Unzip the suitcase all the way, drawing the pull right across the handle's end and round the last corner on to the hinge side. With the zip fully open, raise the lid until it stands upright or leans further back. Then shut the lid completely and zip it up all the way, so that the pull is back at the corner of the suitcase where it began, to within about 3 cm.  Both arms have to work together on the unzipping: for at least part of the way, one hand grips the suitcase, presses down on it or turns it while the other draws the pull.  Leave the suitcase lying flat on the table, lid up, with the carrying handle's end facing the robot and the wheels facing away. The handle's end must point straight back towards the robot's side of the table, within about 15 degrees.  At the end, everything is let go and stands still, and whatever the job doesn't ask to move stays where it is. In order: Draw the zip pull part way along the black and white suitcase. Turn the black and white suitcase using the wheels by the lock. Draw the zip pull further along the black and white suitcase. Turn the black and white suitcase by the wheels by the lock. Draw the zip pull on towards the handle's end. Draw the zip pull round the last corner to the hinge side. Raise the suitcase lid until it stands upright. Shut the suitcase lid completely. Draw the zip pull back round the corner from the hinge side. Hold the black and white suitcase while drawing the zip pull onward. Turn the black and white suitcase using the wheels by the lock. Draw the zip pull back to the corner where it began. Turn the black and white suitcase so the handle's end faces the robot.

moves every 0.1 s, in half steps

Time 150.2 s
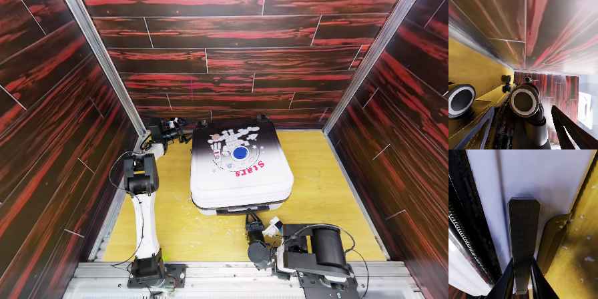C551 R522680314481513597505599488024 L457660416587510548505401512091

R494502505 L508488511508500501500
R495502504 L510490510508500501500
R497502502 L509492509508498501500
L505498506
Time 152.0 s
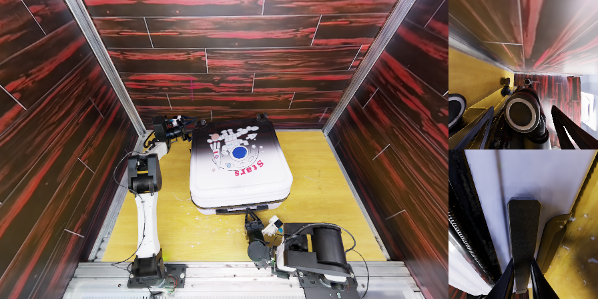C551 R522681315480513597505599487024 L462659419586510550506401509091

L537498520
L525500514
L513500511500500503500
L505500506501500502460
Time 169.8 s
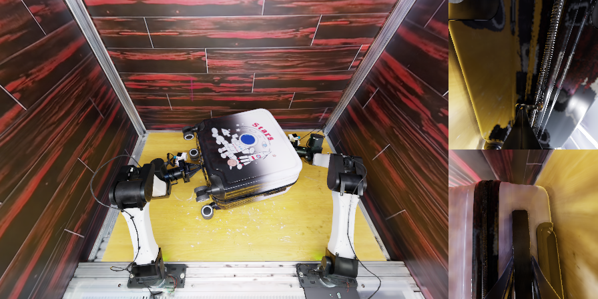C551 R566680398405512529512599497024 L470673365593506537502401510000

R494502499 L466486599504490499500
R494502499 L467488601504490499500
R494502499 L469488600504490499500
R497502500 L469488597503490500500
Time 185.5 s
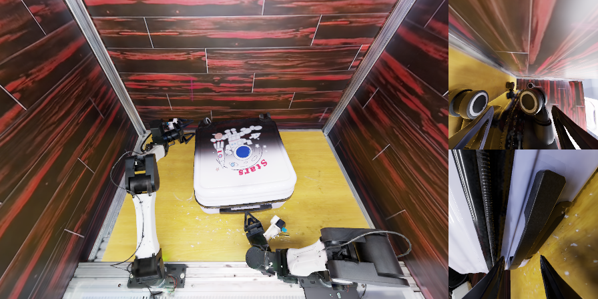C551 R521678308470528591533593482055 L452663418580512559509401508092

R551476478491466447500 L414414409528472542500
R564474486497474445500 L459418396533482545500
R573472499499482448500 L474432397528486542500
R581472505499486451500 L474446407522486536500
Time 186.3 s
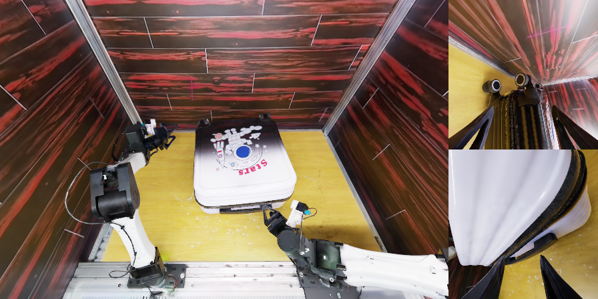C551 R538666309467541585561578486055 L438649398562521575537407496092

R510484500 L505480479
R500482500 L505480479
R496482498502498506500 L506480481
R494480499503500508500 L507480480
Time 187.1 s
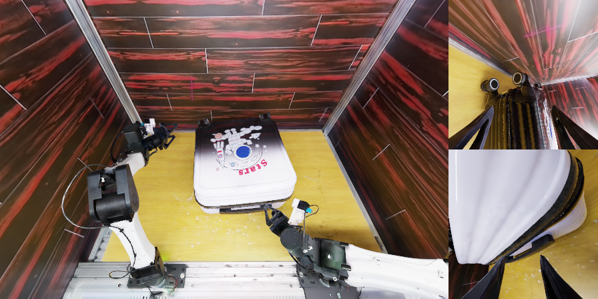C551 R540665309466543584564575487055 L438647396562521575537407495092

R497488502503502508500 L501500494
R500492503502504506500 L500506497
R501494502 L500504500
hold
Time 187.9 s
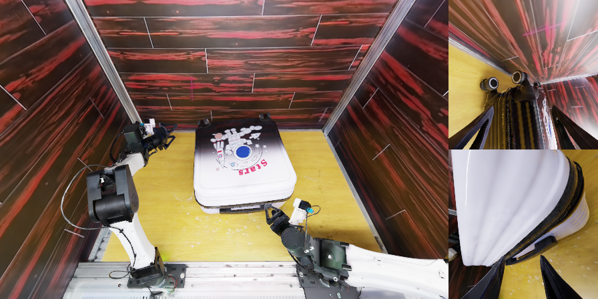C551 R540664310466541585561578487055 L439647395563521575537407495092

hold
hold
hold
hold
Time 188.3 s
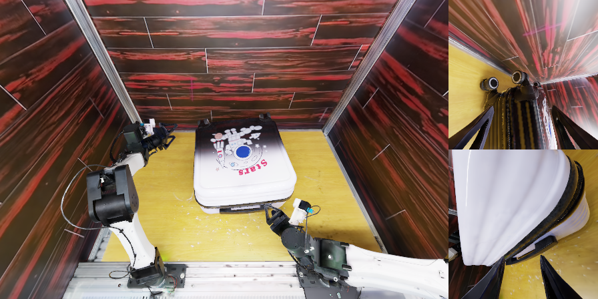C551 R540663310466541585561578487055 L439647395563521575537407495092

hold
hold
hold
hold
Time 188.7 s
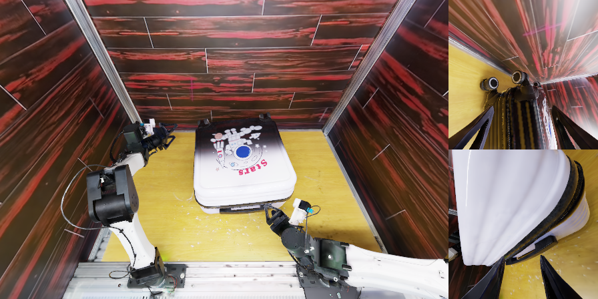C551 R540663310466541585561578487055 L439647395563521575537407495092

hold
hold
hold
hold
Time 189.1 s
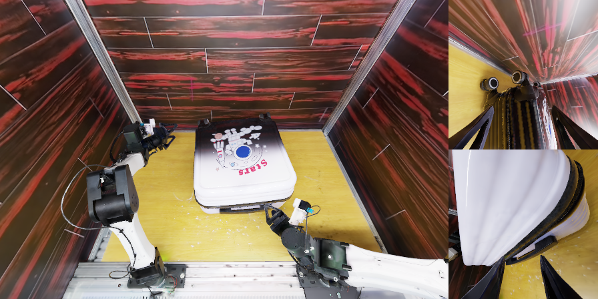C551 R540663310466541585561578487055 L439647395563521575537407495092

done
